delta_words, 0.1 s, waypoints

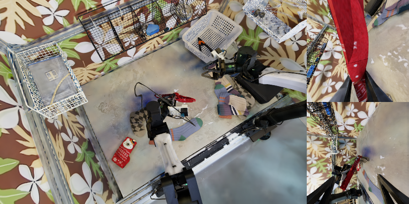R 269 665 363, -97 26 -1, 26 96 12, 92. L 105 694 229, 57 33 75, 25 80 -54, 30. Camera 856, 0 96 28, 100 0 0

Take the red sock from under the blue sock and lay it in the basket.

R left 15 up 17 near 49 tipnear 4 ccw 10 tipleft 9 open 1 L right 23 up 27 away 19 tipaway 16 cw 9 tipleft 3 close 30
